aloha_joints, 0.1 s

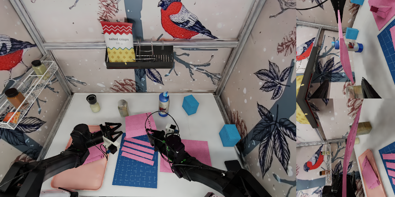R joints 42 76 28 40 -1 92, 303 -35 203, 72 67 -15, -14 -7 -99, 2. L joints -12 78 25 43 44 87, 319 113 186, 54 -83 -15, -22 3 -97, 55. Camera -86 -64 875, 67 4 -74, 4 -100 -2
[-0.211, 1.356, 0.431, 0.751, 0.776, 1.518, 0.58, 0.729, 1.326, 0.486, 0.694, -0.022, 1.603, 0.03]

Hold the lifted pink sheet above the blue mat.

[-0.186, 1.408, 0.463, 0.867, 0.880, 1.515, 0.58, 0.765, 1.292, 0.451, 0.747, 0.059, 1.661, 0.00]
